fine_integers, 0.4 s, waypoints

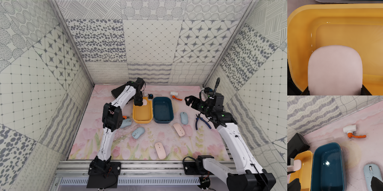R 340 -257 273, 81 22 -55, -8 -88 -47, 93. L 451 86 106, 17 -17 -97, -98 -4 -17, 56. Camera -109 63 883, 63 -1 -78, 0 -100 1
34044,-25711,27300,-24264,4093,-12028,9300,45146,8566,10616,-22290,21775,-3794,5591

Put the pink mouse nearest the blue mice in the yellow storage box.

34046,-25711,27309,-24263,4091,-12032,9300,46329,7771,10678,-21728,21989,-3667,5136
